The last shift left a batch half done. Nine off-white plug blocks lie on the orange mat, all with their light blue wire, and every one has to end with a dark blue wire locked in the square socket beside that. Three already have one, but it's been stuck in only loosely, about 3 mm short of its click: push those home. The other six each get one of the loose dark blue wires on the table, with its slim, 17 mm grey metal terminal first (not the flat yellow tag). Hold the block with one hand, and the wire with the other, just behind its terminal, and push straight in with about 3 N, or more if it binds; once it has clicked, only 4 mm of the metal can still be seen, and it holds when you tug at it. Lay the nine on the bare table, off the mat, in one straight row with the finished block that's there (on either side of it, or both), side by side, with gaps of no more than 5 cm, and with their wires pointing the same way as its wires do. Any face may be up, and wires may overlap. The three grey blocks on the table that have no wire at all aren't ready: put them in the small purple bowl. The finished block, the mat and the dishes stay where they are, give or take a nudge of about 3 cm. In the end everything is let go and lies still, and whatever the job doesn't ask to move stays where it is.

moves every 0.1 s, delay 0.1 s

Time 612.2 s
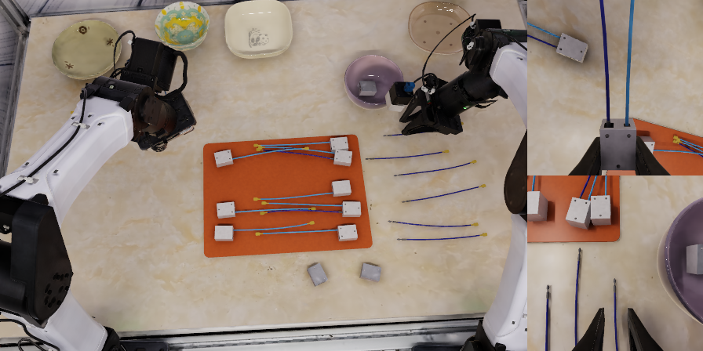C568 R560707356444582496495502600023 L451696352505594534589480542024

L486500498486472492490
L486500498487471493490
L485501496487471493490
L485501495486471494490
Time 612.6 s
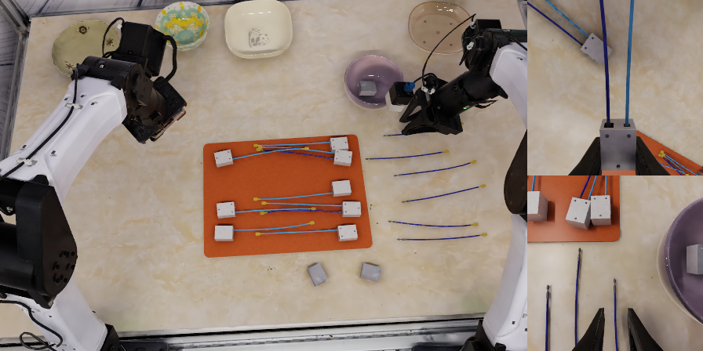C568 R560707356444582496495502600023 L447696354504596527573479565024

L485501495486471494490
L485501495486471495490
L485502493486471496490
L485502493486470497490
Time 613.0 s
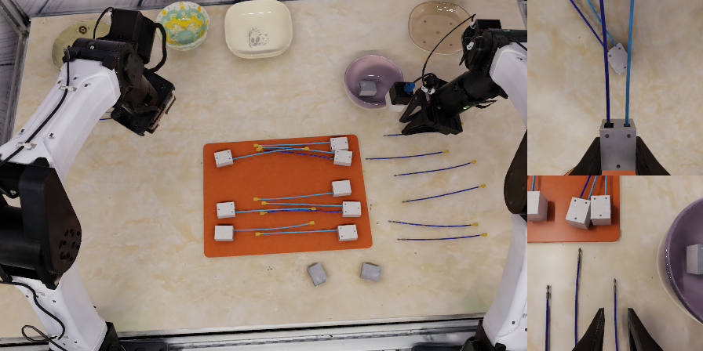C568 R560707356444582496495502600023 L443695356503598519551482584024

L485501493486470497490
L484501492486470498490
L483501491486469498490
L483501490486469499490
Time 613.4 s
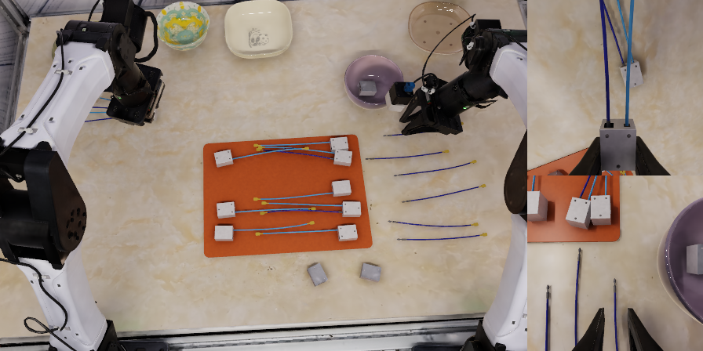C568 R560707356444582496495502600023 L439695359502599512526488596024

L483501490485469500490
L489510488487478500490
L494518485490487500490
L497522482491494501490
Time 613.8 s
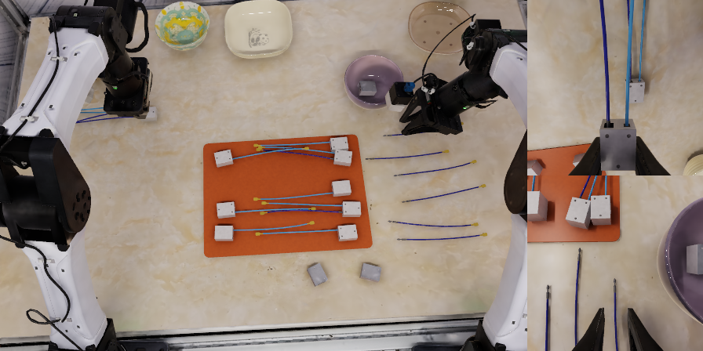C568 R560707356444582496495502600023 L436696360501600506502494600024

L498521485493497500490
L500517491495498500490
L500516492496499500490
L500515492496499500490
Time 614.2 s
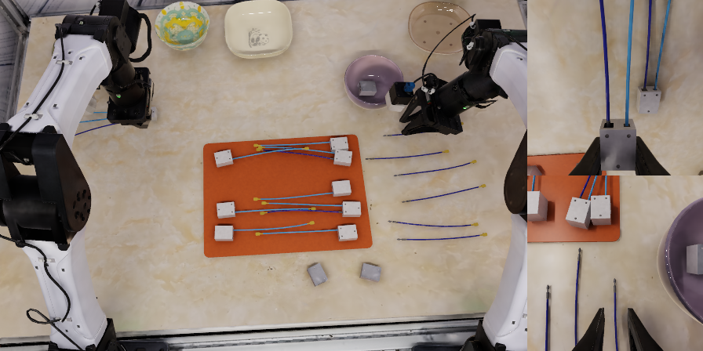C568 R560707356444582496495502600023 L435701358501600502499498600024

L500516491495499500490
L500515491496500500490
L500515491495500500490
L500513490495500500490
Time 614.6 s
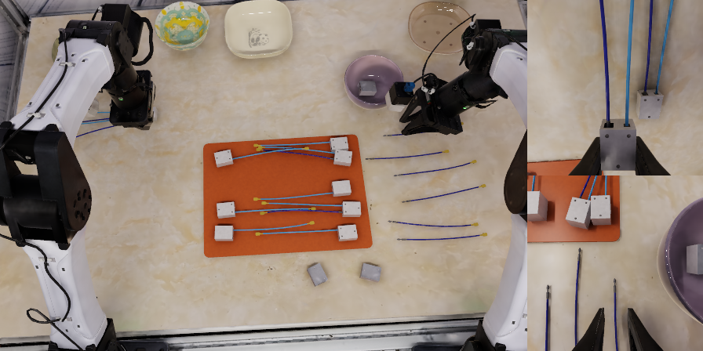C568 R560707356444582496495502600023 L435704359501600503500497600024

L500509491496499500490
L499507490495499500490
L499506489495499500490
L499505490495500500490
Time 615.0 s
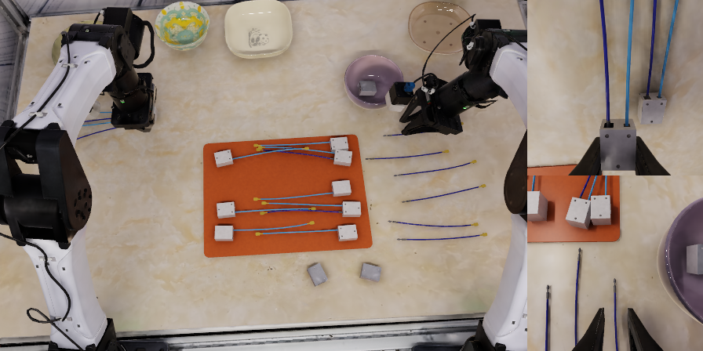C568 R560707356444582496495502600023 L435705359501600503500497600024

L499505490495500500490
L499505490495500500490
L499505490495500500490
L500504492496500500490
L500502494
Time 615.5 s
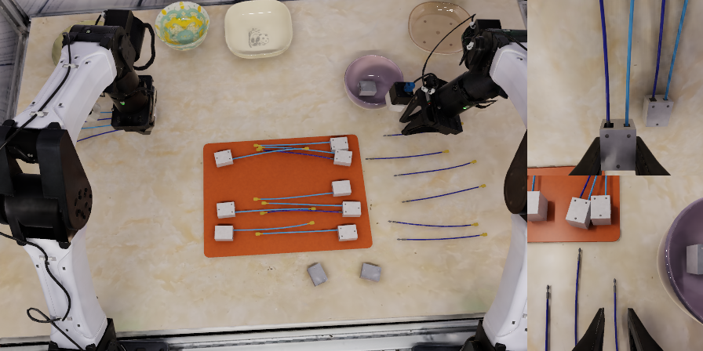C568 R560707356444582496495502600023 L435706357501600500500500600024

L501500497
hold
hold
hold
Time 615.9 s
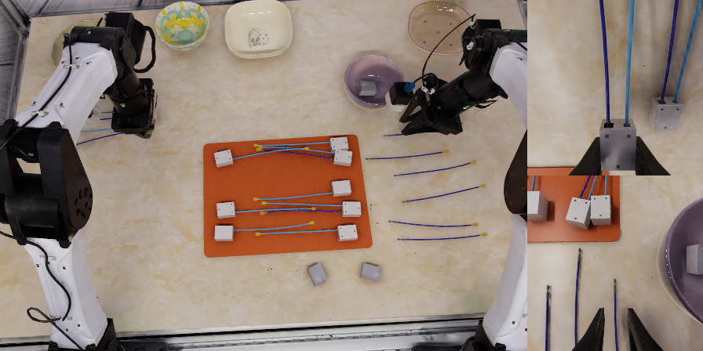C568 R560707356444582496495502600023 L435707356501600498500502600024

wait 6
L501506503
L502512503501499500490
L502516504
L502515504
L502514507
L502512509
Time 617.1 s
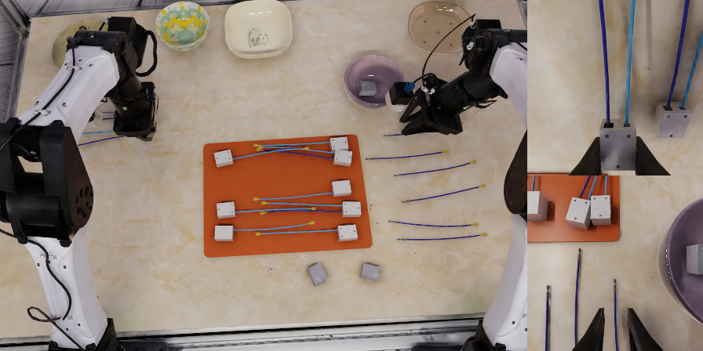C568 R560707356444582496495502600023 L435710356501600498499502600024

L502512509
L502511510
L502509512
L502505512
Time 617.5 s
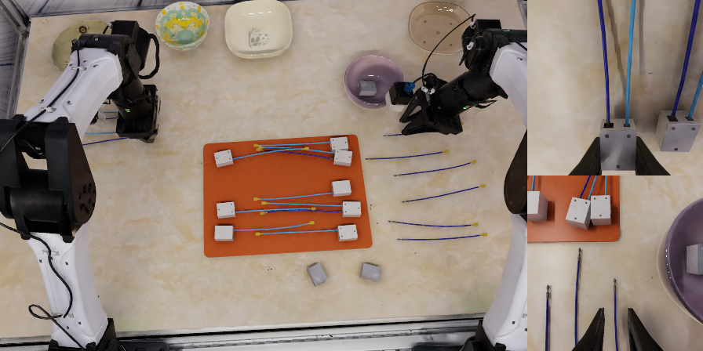C568 R560707356444582496495502600023 L435713356501600496499504600024

L502503513503499500490
L502502513503499500490
L502501512503499500490
L501501509
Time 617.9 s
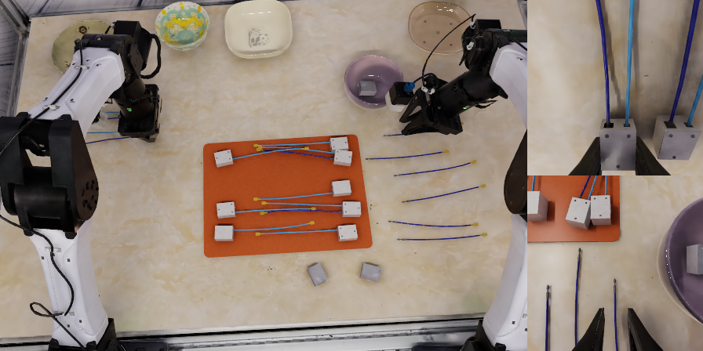C568 R560707356444582496495502600023 L435715358501600496499504600024

L501500507
L501500508
L501500508
L501500507
L501500505
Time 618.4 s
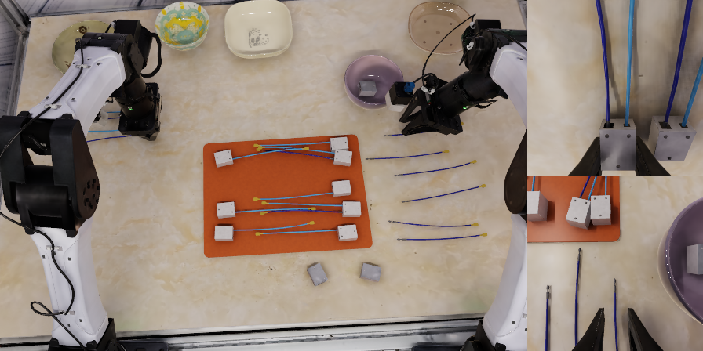C568 R560707356444582496495502600023 L436715359501600497499503600024

L501500503
hold
hold
hold
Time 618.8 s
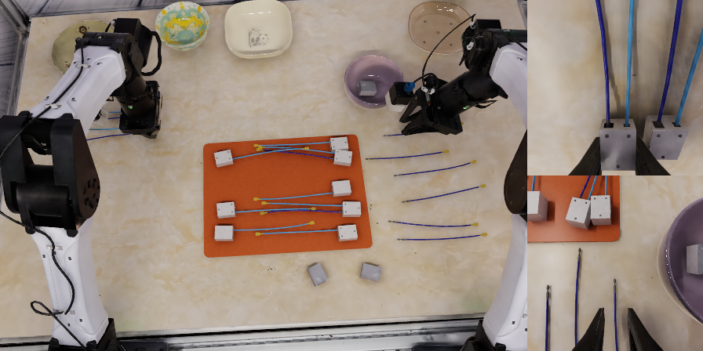C568 R560707356444582496495502600023 L436715360501600498498502600024

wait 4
R498503500 L499500500500500500514
R497507501500501501500 L499501500500500500509
R497512501 L499501500500500500508
R497517499
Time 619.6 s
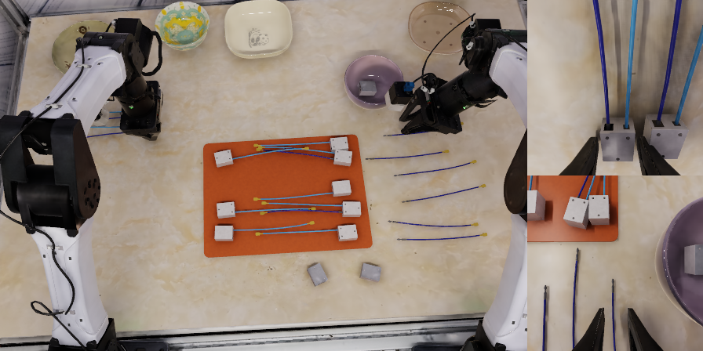C568 R560708357444583497495501600023 L436715360501600499498501600034

R498518498 L499495499
R498516498 L499489499
R498512499 L499480499
R498510498 L499473498
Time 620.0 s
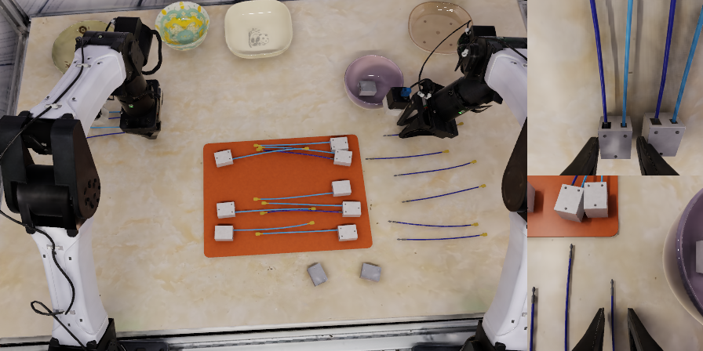C568 R560712357444583496495501600023 L436714361501600499498501600033

R498509498 L499465495
R498509497 L498460493
R498509497 L502467489498509501500
R498509497 L505477486498517501500
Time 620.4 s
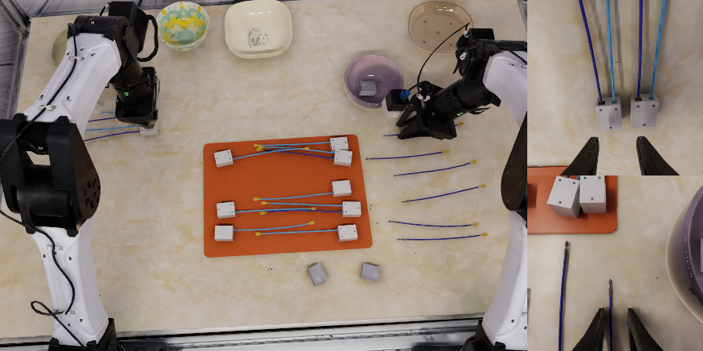C568 R560714357444583497495500600023 L436706363501600501498499600033

R498508497 L508485483497524501500
R498508496 L510485484499528500500
R498508496 L510485485499530500510
R498508496 L510484486500531500510
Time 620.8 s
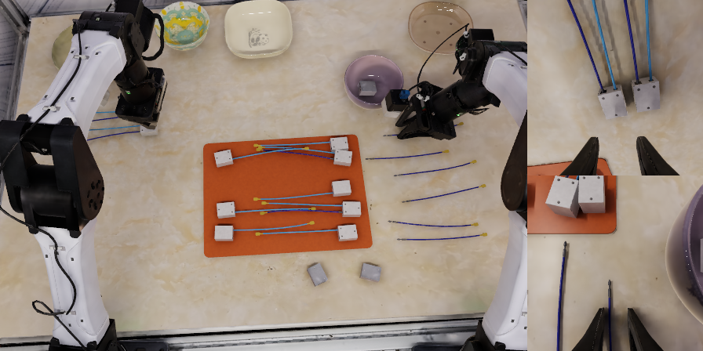C568 R560714357443582497495500600023 L439705360501600498518502598035

R498508496497501500476 L510483488501532500506
R499508496497501500476 L510483487501532500500
R500508497498500499492 L510483487501532500500
R500507497 L509484488501532499500
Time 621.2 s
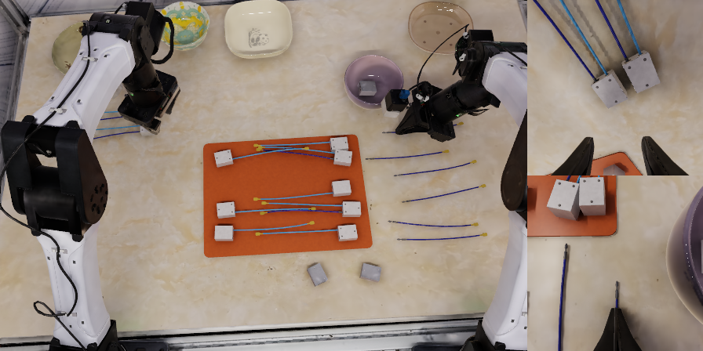C568 R560714357442582497496501600001 L443704358500600497546502589043

R500507497 L509484488501532499500
R500507497 L509485488501532499500
R500507497 L510484488501532499500
R500507497 L511484488501532499500
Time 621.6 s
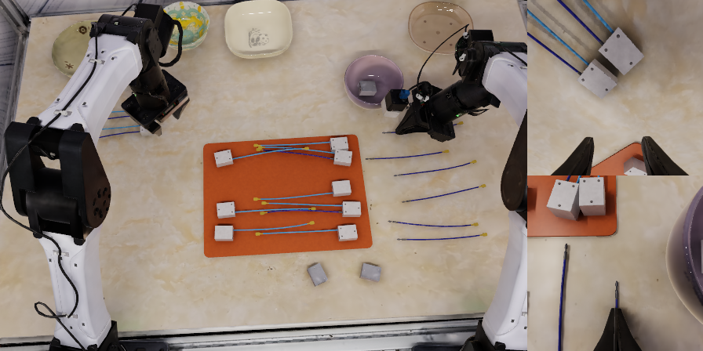C568 R560714357442582497496501600001 L446704357500600497569503572043

R500507497 L511484489502532499500
R500507497 L511484488501532499500
R500507497 L510484488501531499500
R500507497 L510484489502531499500
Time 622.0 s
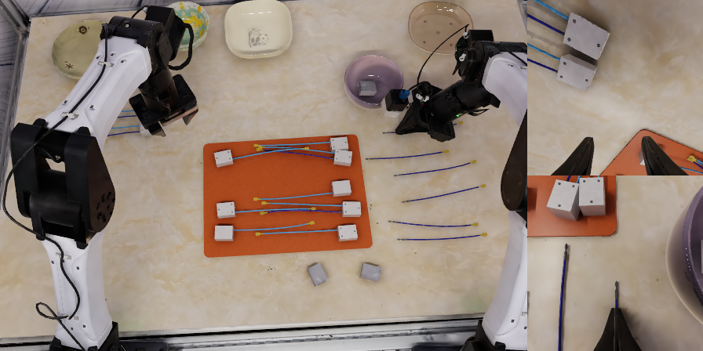C568 R560714357442582497496501600001 L449703355499600496587502548043

R500507497 L510484488502532499500
R500507497 L510484489502532499500
R500507497 L510486491502532498500
R500507497 L510489491502532499500
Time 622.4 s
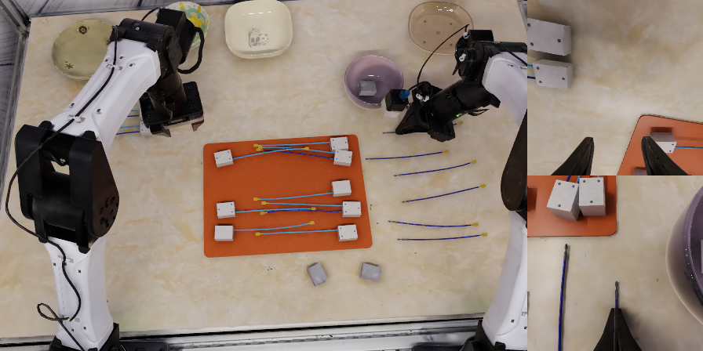C568 R560714357442582497496501600001 L453703353499600496598502521043

R500507497 L510491490502532499500
R500507497 L511491491502532498500
R500507497 L511491493503532498500
R500507497 L511491495504531497500
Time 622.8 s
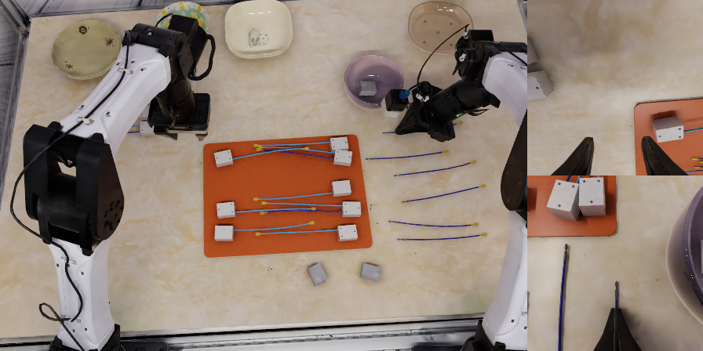C568 R560714357442582497496501600001 L456704350498600494600502492043

R500507497 L511491495504531497500
R500507497 L512491495504532497500
R500507497 L513491495504532497500
R500507497 L513491495504532497500
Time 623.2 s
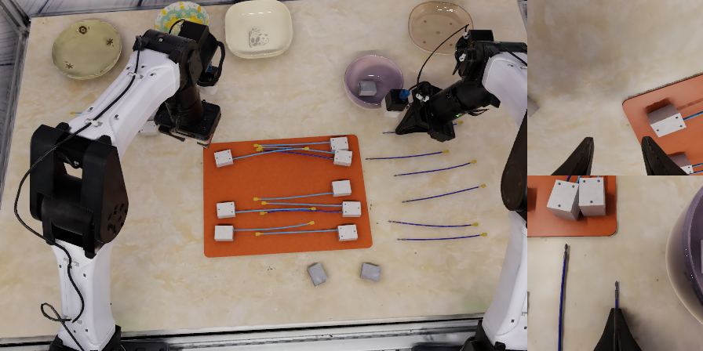C568 R560714357442582497496501600001 L459706349497600494593500464043

R500507497 L513491495504532497500
R500507497 L512491496504532497500
R500507497 L512491496504532497500
R500507497 L512492495504532497500
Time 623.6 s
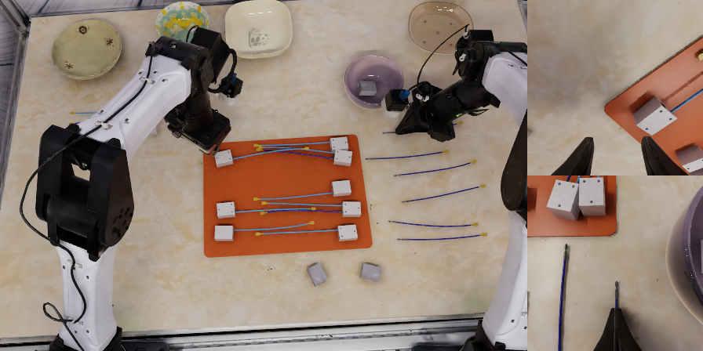C568 R560714357442582497496501600001 L463708347497600495579499438043

R500507497 L512492495503532497500
R500507497 L513492495503532497500
R500507497 L513492496503530496500
R500507497 L511493496503527496500
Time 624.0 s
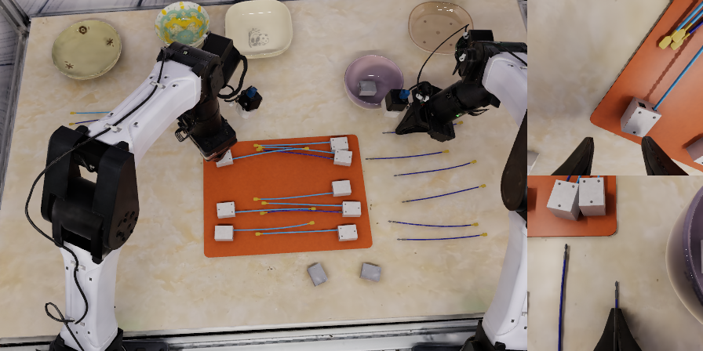C568 R560714357442582497496501600001 L467709346496600496557499418043

R500507497 L509493495503523497500
R500507497 L509493496502522497500
R500507497 L510492496503522497500
R500507497 L510492496503522496500
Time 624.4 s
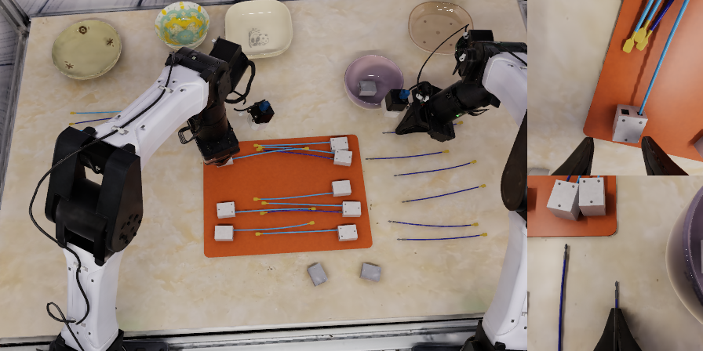C568 R560714357442582497496501600001 L469710345496600496538498407043

R500507497 L507492497502516497500
R500507497 L504490498502510497500
R500507497 L503489500502506497500
R500507497 L503489500502504497500
